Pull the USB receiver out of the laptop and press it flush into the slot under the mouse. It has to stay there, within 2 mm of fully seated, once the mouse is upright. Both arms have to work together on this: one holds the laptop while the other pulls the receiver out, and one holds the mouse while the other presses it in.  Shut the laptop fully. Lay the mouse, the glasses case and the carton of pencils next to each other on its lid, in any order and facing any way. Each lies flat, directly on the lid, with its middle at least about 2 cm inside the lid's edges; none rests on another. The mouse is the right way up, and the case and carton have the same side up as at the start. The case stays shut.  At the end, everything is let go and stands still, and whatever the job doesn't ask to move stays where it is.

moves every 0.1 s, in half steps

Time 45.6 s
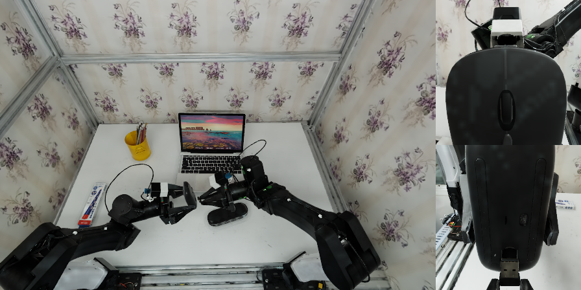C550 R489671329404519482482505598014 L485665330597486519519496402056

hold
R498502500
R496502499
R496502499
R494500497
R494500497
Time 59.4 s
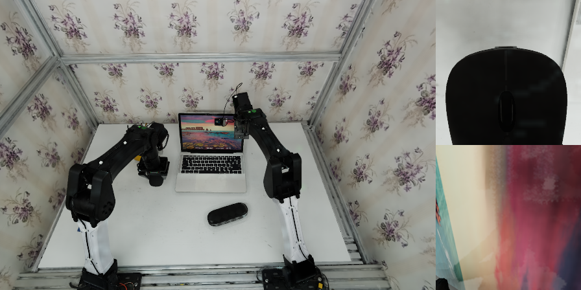C550 R529688432501575566502434575089 L443702369499600497600501500056

R504478467500498500500
R503474451494498501500
R505470435490500499500
R509466414488500498500
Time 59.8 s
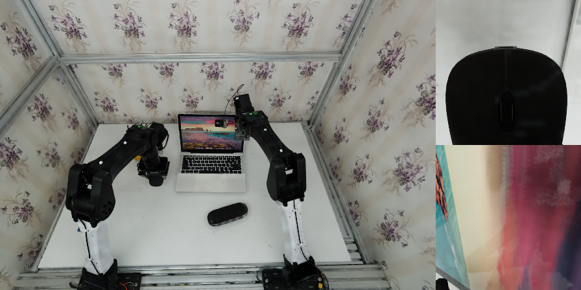C550 R529686428499575566502434575089 L443702369499600497600501500056

R506464396486502498500
R507470414488502498500
R506474412486502498500
R506478406488502498500
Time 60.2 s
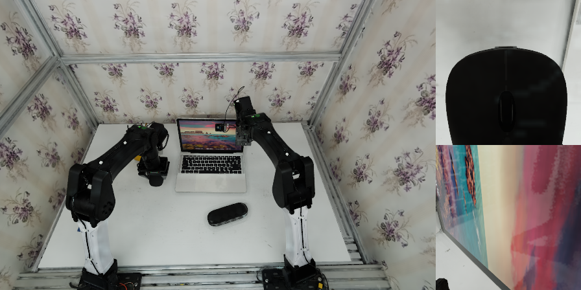C550 R529684419499577563502437577089 L443702369499600497600501500056

R504480409488500498500
R505484400484502498500
R503488401484502498500
R504488409484500498500
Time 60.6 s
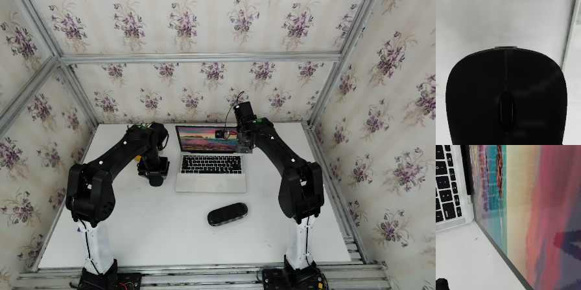C550 R529683407499581559503441581089 L443702369499600497600501500056

R503492401479500497500
R502496397478500499500
R504496409480500499500
R503500403478500499490
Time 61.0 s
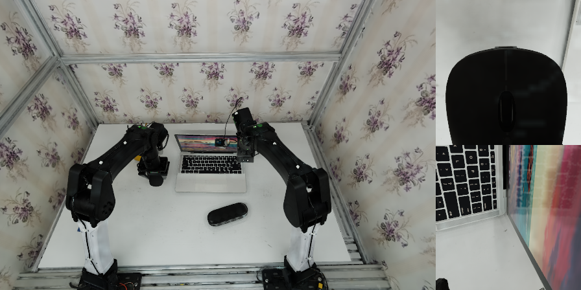C550 R529684395500586552502448586089 L443702369499600497600501500056

R503504405476500499490
R502514399470500500485
R502520399468498500490
R501528405466498501485
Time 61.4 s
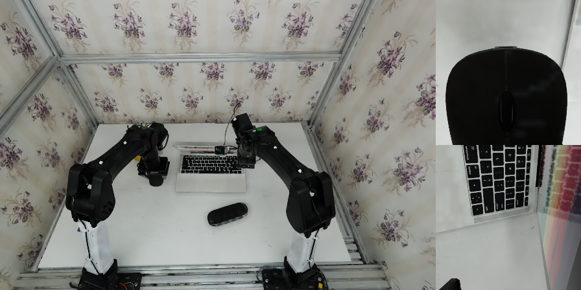C550 R529688384501591541503459591069 L443702369500600497600500500056

R501534405466498501490
R500542411464498501486
R499546417466498503490
R498550424466498503493
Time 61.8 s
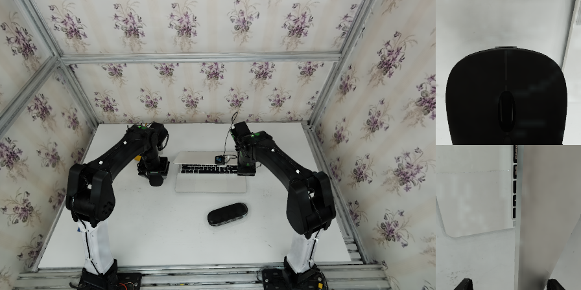C550 R530696376501596528503472596053 L443702369500600497600500500056

R498556426468498502500
R497564432470498502500
R496570438474498501500
R495568450478498501500
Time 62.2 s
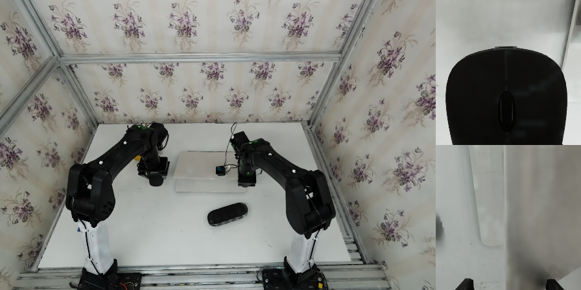C550 R530706367501599516504484599052 L443702369500600497600500500056

R493564463482498502500
R492546473488498502500
R491538477490498503500
R491530481492498503500
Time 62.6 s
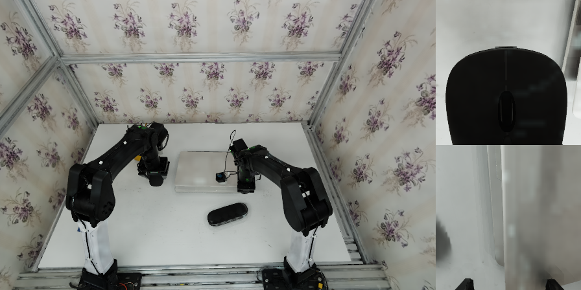C550 R530714365501599512504488599052 L443702369500600497600500500056

R491530481492496503500
R493524481492496501500
R494522483492496501500
R494520483492496501500
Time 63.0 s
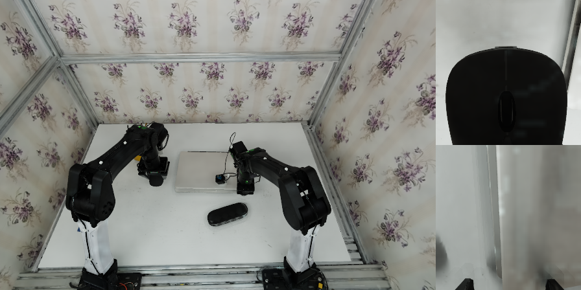C550 R530717365501599512504488599052 L443702369500600497600500500056

R495522480492496501500
R495518480492496499500
R495516480492496499500
R496516482492496499500
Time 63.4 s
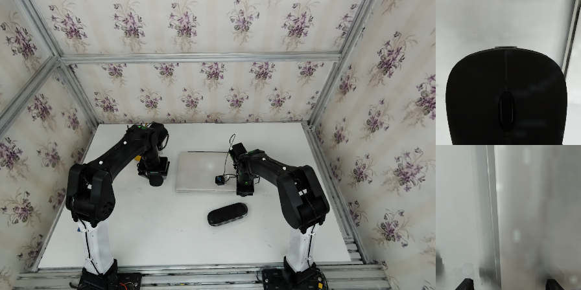C550 R530719365500599512504488599052 L443702369500600497600500500056

R497514480492496499500
R497512480492498499500
R499510478492498499500
R499510478492498499500
R499510478492496499500
R499510478490496499500
R499510478492496499500
R499508478492496499500
R499492478492496499500 L530502500
R499474478492496499500 L560504498504500497490
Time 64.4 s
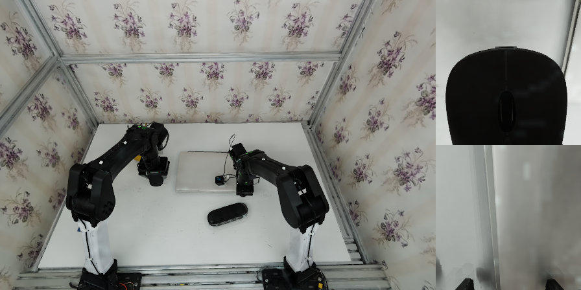C550 R530720365500599512504488599052 L444702369500600497600500501056

R497456480492496499500 L585506499
R498454482492496501500 L572502496
R488434473494492503537 L573502502504498497490
R481420462495488505537 L573502502504496497490
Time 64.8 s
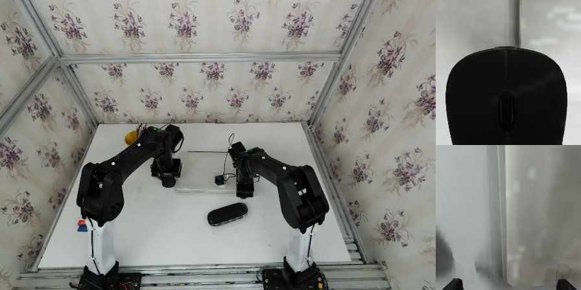C550 R529717363501600508503492600078 L456703369501600499600499498056

R475402451495484505520 L585502503504494497490
R477410463499486506500 L568502497
R475426449495480507500 L570504495502496498490
R470444429491474505500 L572504494502496498490
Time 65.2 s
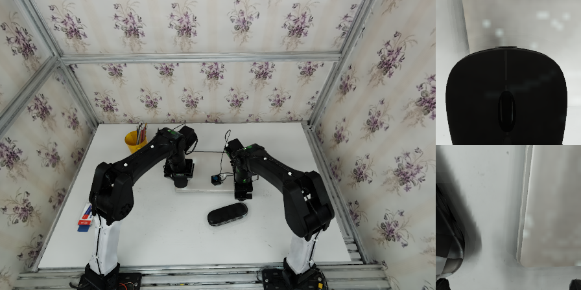C550 R525708358498600507497492600088 L468704369502600501600498498056

R462448414487468508500 L582504497504494497490
R470454429491474507500 L566504493
R474472425489474508500 L565504489
R475490417487472506500 L565502491500496500490
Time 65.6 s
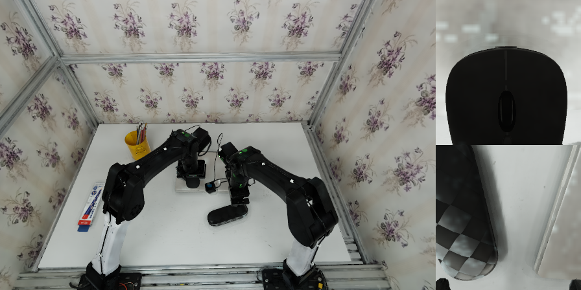C550 R519704349495600504484495599088 L480705370504600503600496498056

R465502404485466506500 L574504494
R472494425489472508500 L551506489498496500490
R486484455495482507500 L550516485
R498478482499492506500 L545522486497496504490
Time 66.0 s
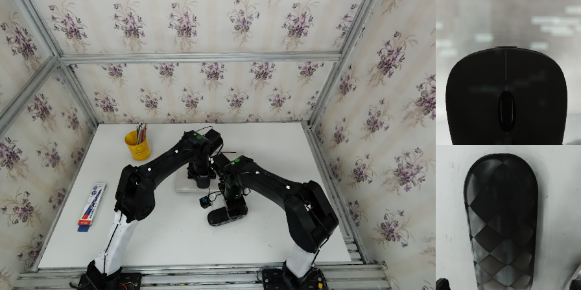C550 R515707339494600497473501596088 L489706369505600504600495498056

R501476490501494506500 L533516491
R503478490501496504500 L515512492
R503478490501496504500 L502502488
R503482490 L499496492
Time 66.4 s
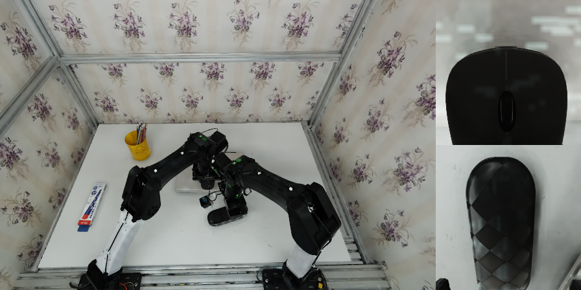C550 R514705339492600499472499596088 L493708370505600503600495500056

R505490491 L499498494
R505498491 L499498494
R503500496 L497498494
L499500496
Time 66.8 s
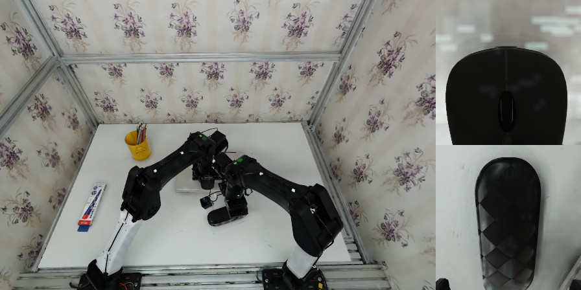C550 R515704338492600497471500596088 L493708369504600503600496501056

hold
hold
hold
hold
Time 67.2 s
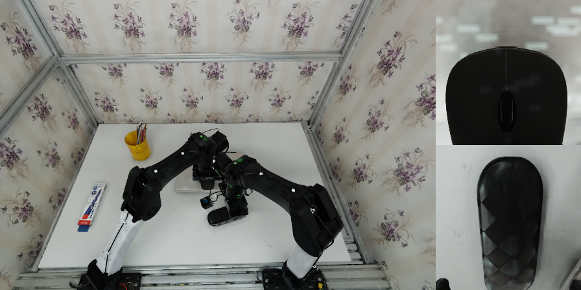C550 R515704337492600497471501596088 L493708369503600503600496500056

hold
L497514510496500503490
L496524519494500503490
L498526518494502503490
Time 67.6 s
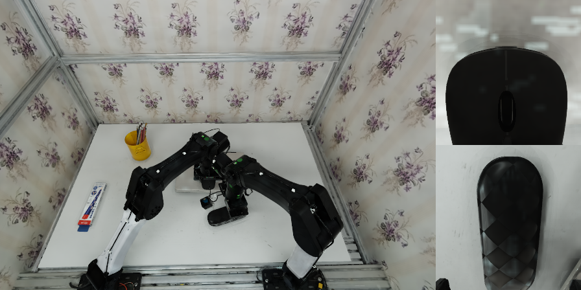C550 R515704337492600497471501596088 L494709370503600503600497500056

L494528513494502503490
L491520511494502503490
L492514513
L494514513
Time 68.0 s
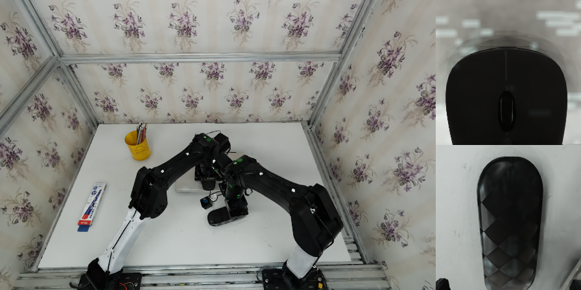C550 R515704337492600497471501596088 L494714371501600500600499501056

L491512507
L493514507496502501490
L495520507
L495524507
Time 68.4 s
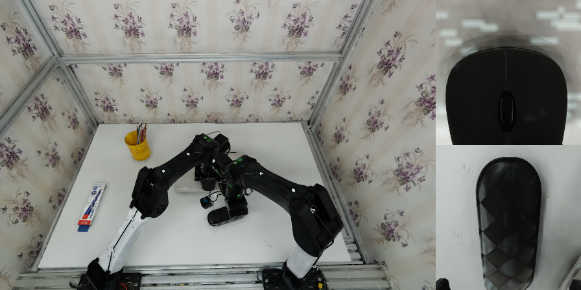C550 R515704338492600497471500596088 L494716371500600499600500500056

L495516505
L495508507
L495506505
L495506505
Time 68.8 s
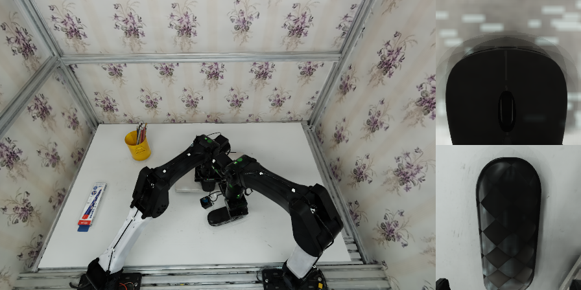C550 R515704338492600497471500596088 L494717371499600499600501500056

L495506505
L495504507500502498525
L495504505500502498525
L497500504500500500517
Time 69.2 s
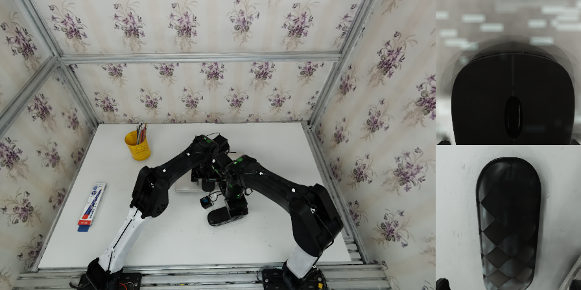C550 R515704338492600497471500596088 L493718372500600498600500500079

hold
hold
hold
hold
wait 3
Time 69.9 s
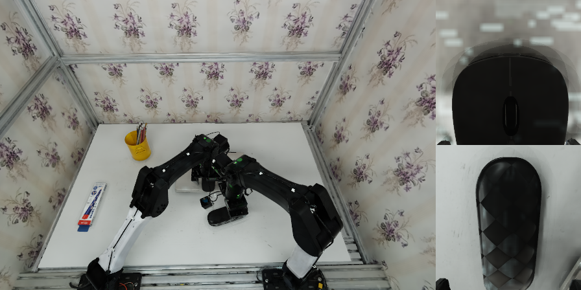C550 R515704338492600497471500596088 L493717372500600499600500500079

hold
L497504496
L497504496
L497504496
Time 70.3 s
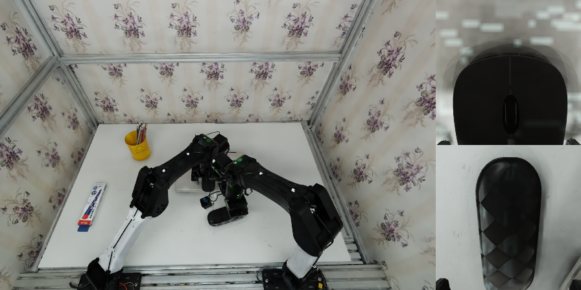C550 R515704338492600497471500596088 L493717372500600499600500500079

L498504498
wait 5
L500480500504500497500
L500458500505500495500
L500438500509500493500
L500418500513500488500
L502402502516500486500
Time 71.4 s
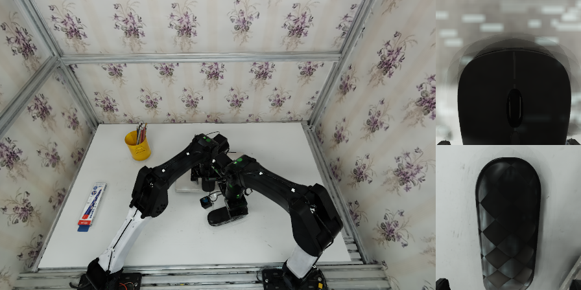C550 R515704338492600497471500596088 L493715372500600499600500500079

L502392502518500485500
L475402497518500485491
L446416489515500488491
L440432490513500490494
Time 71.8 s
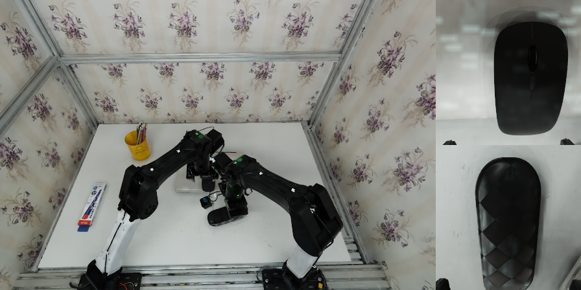C550 R515704338492600497471500596088 L489706369502600502600498500072

L438442502517502488500
L438460502517504488500
L433476495515506490500
L429476495515506492500
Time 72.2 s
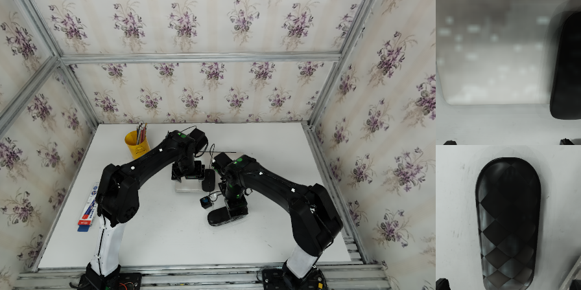C550 R515704338492600497471500596088 L474704367503600503600497502071

L429474499517506492500
L431474499517506492500
L427476498517506492500
L425478496515506492500
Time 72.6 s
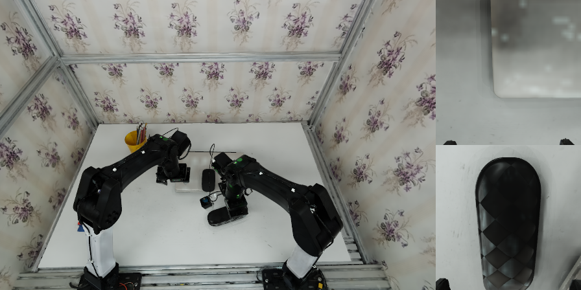C550 R515704338492600497471500596088 L460704364503600504600497502071

L425480496515506494500
L427480496515508494500
L427482494515508494500
L426484492515510494500
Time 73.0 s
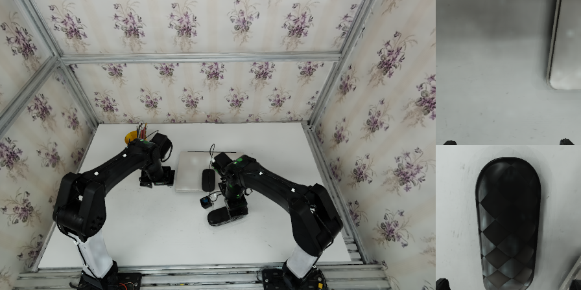C550 R515704338492600497471500596088 L446705361502600505600498502071

L426484492513508494500
L426486492514510496500
L428488492514510496500
L426490490514510496500
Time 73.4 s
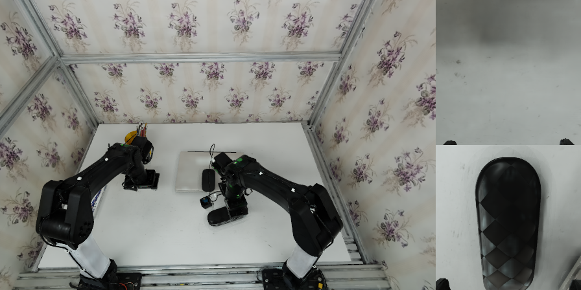C550 R515704338492600497471500596088 L431706358501600505600498502071

L426488490514510496500
L426488492516510496500
L428490492516510496500
L428490490514512496500
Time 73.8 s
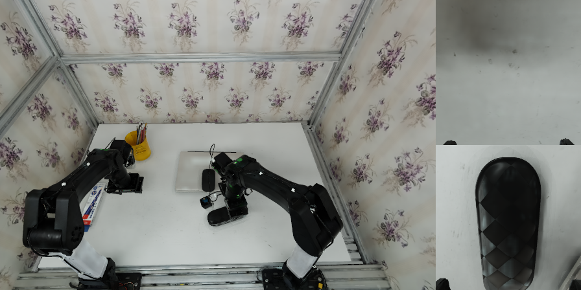C550 R515704338492600497471500596088 L416706355501600506600499503071

L428492492514512496500
L428492492514512496500
L428494492514512496500
L430492491516512498500
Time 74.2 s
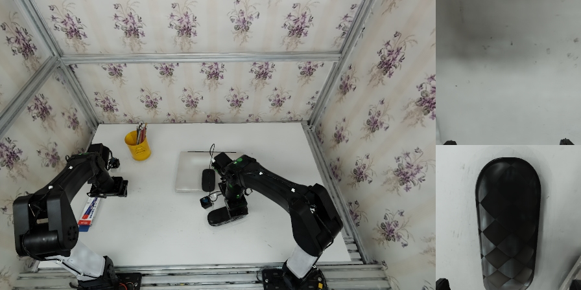C550 R515704338492600497471500596088 L402708352501600506600499503071

L430492493516514498500
L430492493516514498500
L433490497516514498500
L456492500514512498500
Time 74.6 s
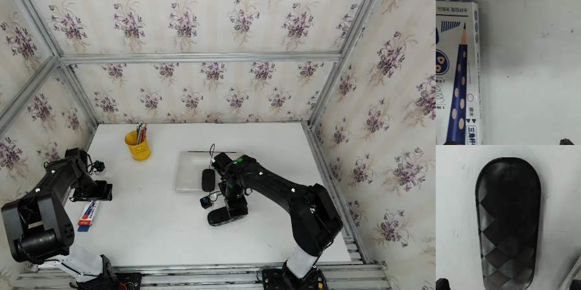C550 R515704338492600497471500596088 L389708348501600508600499502071

L466494503514512498500
L473494506512512498500
L473496508512510498500
L475496507512508498500
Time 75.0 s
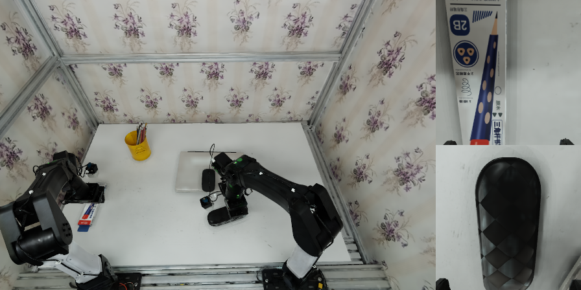C550 R515704338492600497471500596088 L383708347501600508600499500071

L481496511512508498500
L484494514512506498500
L486494516512506496500
L486494516512506496500
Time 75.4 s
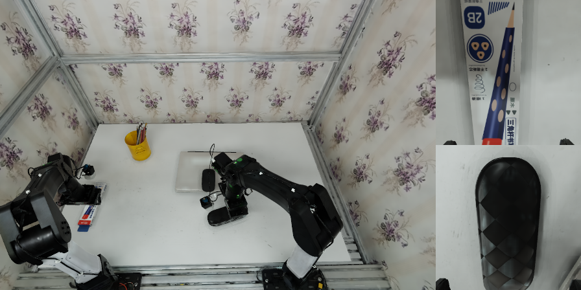C550 R515704338492600497471500596088 L380710345501600508600499499071

L486492518514506498500
L486490518514504498500
L492488519514504498500
L497488521512504498500
